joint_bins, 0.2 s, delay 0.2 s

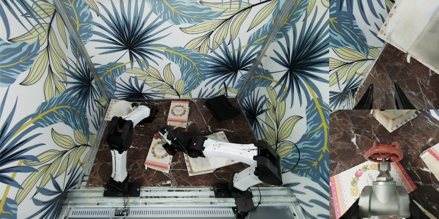R joints 64 87 61 -21 14 9, 215 50 155, 49 49 -72, 75 -66 6, 58. L joints -23 116 90 -80 -60 -57, 370 312 147, 20 85 -49, 51 -51 -69, 31. Camera -140 45 879, 64 3 -77, 1 -100 -3

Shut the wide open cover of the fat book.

133 140 132 137 127 126 47 128 128 128 128 127 129 87
